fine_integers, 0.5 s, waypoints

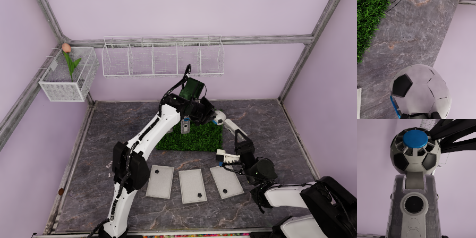R 347 -181 209, 97 17 17, -21 26 94, 47. L 427 -85 239, 29 -69 -66, 35 -57 74, 18. Camera -120 67 878, 64 -1 -77, -2 -100 -1
34737,-18068,20896,7930,12898,11901,4661,42700,-8510,23906,22293,5752,1488,1759

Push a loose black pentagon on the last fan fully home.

34748,-18008,21113,7836,12869,12044,141,42588,-8316,24137,22298,5754,1483,1146
